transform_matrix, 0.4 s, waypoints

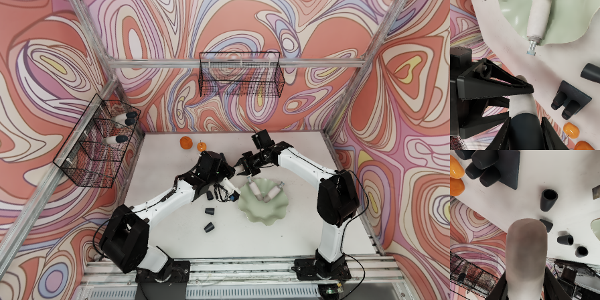R 367 9 160, 8 70 -71, -79 -39 -48, 33. L 343 39 181, 57 -56 -61, -16 65 -75, 32. Camera -119 65 896, 63 0 -78, -1 -100 -1
right matrix: 0.610 -0.788 0.082 0.367 -0.596 -0.388 0.703 0.009 -0.523 -0.478 -0.706 0.160; gripper: 0.033
left matrix: -0.807 -0.162 0.568 0.343 -0.522 0.646 -0.558 0.039 -0.276 -0.746 -0.605 0.181; gripper: 0.032

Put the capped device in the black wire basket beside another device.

right matrix: 0.615 -0.784 0.089 0.368 -0.596 -0.388 0.704 0.008 -0.517 -0.485 -0.705 0.160; gripper: 0.060
left matrix: -0.807 -0.162 0.568 0.344 -0.524 0.639 -0.563 0.038 -0.272 -0.752 -0.601 0.182; gripper: 0.000
